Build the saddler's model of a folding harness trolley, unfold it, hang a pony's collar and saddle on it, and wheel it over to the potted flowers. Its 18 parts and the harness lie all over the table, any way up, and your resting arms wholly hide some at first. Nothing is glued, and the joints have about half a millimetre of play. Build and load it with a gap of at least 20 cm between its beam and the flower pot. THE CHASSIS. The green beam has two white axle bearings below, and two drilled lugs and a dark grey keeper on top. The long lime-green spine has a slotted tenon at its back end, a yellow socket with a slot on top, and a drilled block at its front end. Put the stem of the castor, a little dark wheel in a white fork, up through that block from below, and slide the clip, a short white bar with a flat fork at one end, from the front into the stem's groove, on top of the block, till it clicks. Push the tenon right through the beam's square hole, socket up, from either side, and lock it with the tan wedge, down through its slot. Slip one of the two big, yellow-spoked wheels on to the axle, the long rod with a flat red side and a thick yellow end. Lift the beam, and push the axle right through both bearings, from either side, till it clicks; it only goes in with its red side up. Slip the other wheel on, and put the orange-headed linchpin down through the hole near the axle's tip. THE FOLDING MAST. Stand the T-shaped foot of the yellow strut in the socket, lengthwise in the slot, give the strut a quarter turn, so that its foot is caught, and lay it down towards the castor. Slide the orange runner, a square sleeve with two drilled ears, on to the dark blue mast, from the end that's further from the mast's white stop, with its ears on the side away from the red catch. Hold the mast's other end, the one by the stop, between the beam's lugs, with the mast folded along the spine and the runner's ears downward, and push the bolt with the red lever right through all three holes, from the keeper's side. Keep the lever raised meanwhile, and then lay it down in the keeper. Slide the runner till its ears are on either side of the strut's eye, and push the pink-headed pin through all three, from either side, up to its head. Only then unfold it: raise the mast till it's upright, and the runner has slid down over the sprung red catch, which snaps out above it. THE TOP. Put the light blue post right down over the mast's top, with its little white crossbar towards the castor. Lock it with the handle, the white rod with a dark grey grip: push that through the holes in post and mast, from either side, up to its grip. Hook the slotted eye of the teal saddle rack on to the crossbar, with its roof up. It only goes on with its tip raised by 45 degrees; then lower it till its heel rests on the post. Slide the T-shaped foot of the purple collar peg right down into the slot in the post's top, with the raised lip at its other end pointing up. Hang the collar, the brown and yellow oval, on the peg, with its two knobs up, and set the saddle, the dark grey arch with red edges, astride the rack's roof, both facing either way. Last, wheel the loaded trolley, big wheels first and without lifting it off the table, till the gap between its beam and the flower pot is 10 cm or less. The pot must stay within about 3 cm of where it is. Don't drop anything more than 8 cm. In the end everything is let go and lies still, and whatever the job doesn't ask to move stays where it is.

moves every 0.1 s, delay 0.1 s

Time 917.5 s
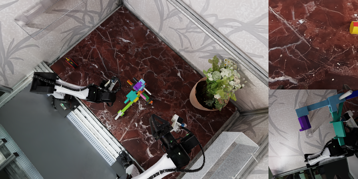C578 R520704258446514583487596476046 L467784316539570560577511437066

L497503500
L497503500
L497503500
L497503500
L497503500
L497503500
L497504500
L497504500
L497505500
L497506500
L497506500
L496506500
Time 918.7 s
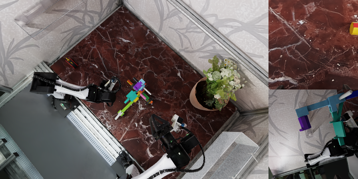C578 R520704258446514583487596476046 L467784316539570560577511437066

L496506499
L496506499
L496506499499500503490
L496506499
L496506499499500503490
L496506499499500503490
L496506499
L496506499499501503490
L496506499499501503490
L496506499
L496506499
L496506499499500503507
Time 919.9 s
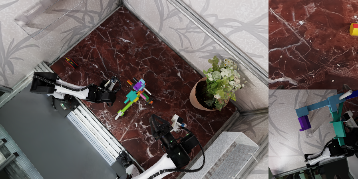C578 R520704258446514583487596476046 L467784316539570560577510437066

L496506499
L496506499
L496506499499500503500
L496506499499500503500
L496506499499501503514
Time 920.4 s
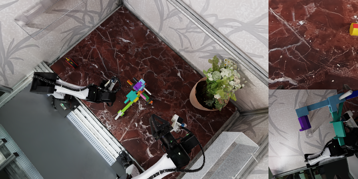C578 R520704258446514583487596476046 L467784317539570560577510437066

L496506499499501503500
L498503499500500502496
L506492500501500497489
L509489500501500495494
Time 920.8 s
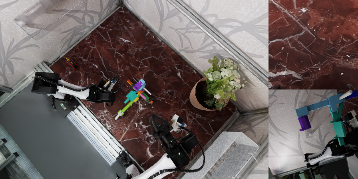C578 R520704258446514583487596476046 L464789316535573559576515437071

L509489500501500495500
L509489500501500495500
L509489500501500495500
L507491500501500496507
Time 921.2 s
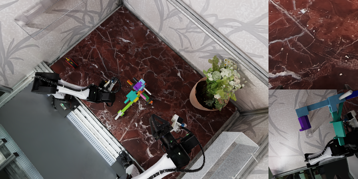C578 R520704258446514583487596476046 L464788316535573559576514437068

L505493501501499497507
L502496501501499498505
L500498502
hold
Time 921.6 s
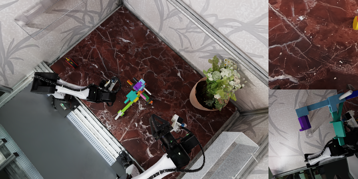C578 R520704258446514583487596476046 L466786316537571559577512437075

hold
L499501500500500501514
L499502500500500501515
L499502500500500501508
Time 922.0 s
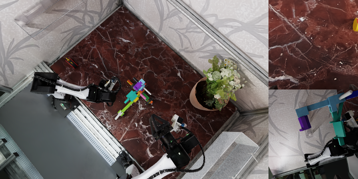C578 R520704258446514583487596476046 L466786316538571559577512437085

L499502500
hold
hold
L499502500
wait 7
L498501498502501498500
L496500496504501495500
L495500496507501492500
L495498496508501490500
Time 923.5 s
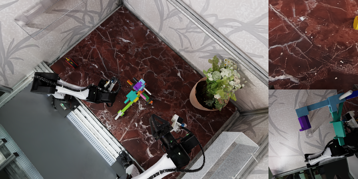C578 R520704258446514583487596476046 L465787316538570561576513437089

L498494497508500486500
L500491498508500484500
L501490498508499483500
L503489498508499483500
